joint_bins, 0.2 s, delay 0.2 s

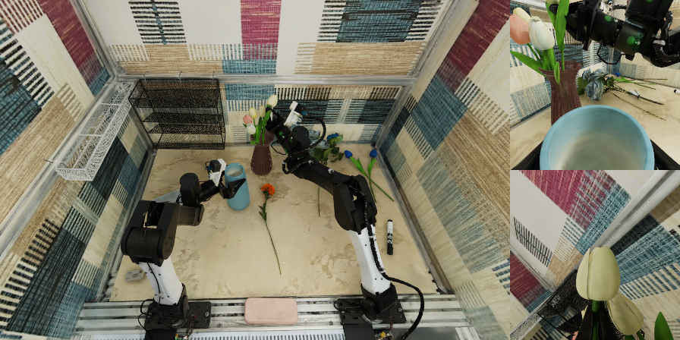R joints 26 135 109 46 -3 49, 615 0 325, 83 45 32, 53 -47 -71, 5. L joints -7 104 42 63 48 -1, 423 126 189, 57 -82 0, -82 -57 1, 77. Camera -115 65 884, 62 -1 -78, -2 -100 0

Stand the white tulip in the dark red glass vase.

130 129 137 113 132 123 0 128 128 128 128 128 128 97
